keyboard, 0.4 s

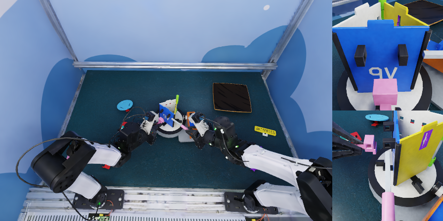R 98 714 386, -69 47 55, 64 3 77, 11. L -42 737 429, 61 32 72, 76 1 -65, 9. Camera 847, 0 82 57, 100 0 0

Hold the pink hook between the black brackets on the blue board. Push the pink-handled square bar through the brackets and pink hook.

R> x11 L> x9
